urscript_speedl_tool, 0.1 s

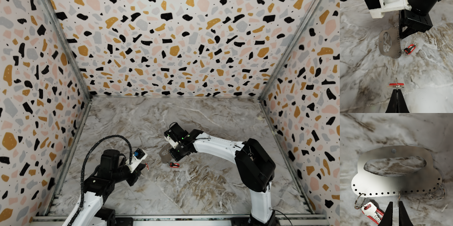R 54 838 430, -20 95 25, 77 -1 64, 9. L -99 763 328, 63 58 51, 64 -2 -77, 2. Camera 875, 2 77 64, 100 -2 0

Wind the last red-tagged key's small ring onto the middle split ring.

speedl(in_tool([0.046, -0.002, -0.009, 0.00, -0.25, -0.02]), a=5) # right
rq_move(229) # right
speedl(in_tool([0.000, 0.000, 0.000, 0.00, 0.00, 0.00]), a=5) # left
rq_move(255) # left
